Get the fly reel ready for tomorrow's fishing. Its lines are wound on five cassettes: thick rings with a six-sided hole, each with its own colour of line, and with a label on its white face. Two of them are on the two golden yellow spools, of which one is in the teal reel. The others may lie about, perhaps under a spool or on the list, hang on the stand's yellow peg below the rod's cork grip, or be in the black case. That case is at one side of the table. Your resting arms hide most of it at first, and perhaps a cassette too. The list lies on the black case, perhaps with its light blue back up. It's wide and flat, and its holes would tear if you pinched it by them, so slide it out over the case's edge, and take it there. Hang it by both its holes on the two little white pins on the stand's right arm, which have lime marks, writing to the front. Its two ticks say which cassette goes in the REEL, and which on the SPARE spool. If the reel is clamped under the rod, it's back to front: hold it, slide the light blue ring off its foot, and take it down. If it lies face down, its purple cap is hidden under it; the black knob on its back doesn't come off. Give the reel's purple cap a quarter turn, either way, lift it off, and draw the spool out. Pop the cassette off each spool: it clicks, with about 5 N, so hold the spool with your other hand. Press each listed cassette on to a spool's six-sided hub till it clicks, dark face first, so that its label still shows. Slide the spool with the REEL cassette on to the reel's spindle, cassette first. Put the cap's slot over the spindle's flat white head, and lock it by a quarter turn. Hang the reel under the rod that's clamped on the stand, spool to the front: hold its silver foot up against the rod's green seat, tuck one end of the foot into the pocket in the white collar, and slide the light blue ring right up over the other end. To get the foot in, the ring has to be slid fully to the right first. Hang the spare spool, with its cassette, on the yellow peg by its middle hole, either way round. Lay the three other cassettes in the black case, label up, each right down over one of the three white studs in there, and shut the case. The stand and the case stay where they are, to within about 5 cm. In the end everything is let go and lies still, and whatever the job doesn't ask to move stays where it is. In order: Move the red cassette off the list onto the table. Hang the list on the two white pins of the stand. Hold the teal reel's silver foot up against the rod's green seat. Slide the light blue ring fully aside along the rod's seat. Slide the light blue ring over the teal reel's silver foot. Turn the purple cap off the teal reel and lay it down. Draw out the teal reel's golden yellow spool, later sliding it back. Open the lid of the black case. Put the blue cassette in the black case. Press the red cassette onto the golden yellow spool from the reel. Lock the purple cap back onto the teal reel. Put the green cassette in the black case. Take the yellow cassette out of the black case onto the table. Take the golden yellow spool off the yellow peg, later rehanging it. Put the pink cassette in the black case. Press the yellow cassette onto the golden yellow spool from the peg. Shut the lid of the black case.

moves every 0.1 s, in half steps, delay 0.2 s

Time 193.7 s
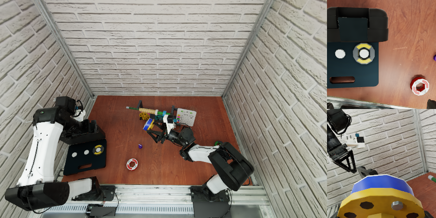C550 R484652351408480534528528592076 L407657342506596527596487525092

L571480570517486461500
L579474572516486459500
L570472567516488463500
L576466566514488459500
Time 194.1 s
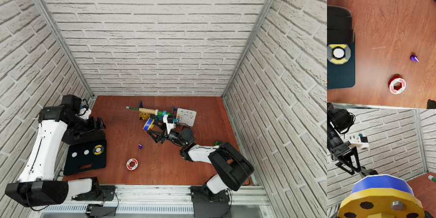C550 R484652351408481534528528592076 L417657346521594527591472529092

L582464562511488456500
L573466557513490461500
L580464554509492459500
L586462551506492457500
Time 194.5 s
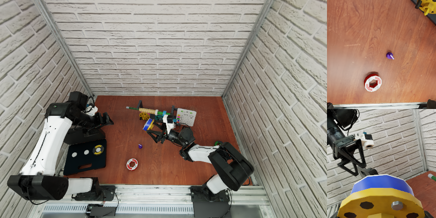C550 R484653351408481535529529591076 L428655350536590526585457532092

L578464549505492462500
L583462544502492460500
L588458540500492456500
L577458539501494462500
